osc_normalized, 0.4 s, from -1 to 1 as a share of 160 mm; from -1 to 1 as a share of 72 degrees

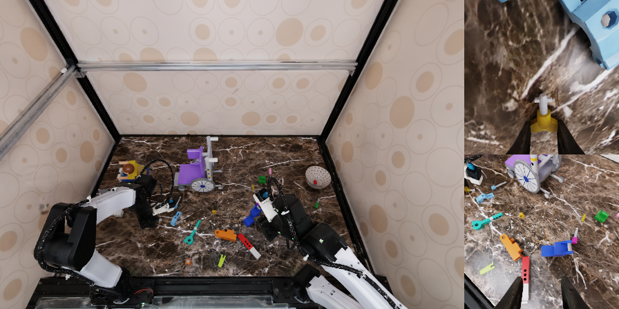R 191 -162 198, 56 43 -71, 61 -79 0, 41. L 243 266 17, -2 1 -100, -87 -50 1, 27. Camera -109 -58 888, 64 -1 -77, 0 -100 1

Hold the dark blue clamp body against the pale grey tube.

[0.000, 0.000, 0.000, 0.000, 0.000, 0.000, 0.15, 0.000, 0.000, 0.000, 0.000, 0.000, 0.000, 0.12]
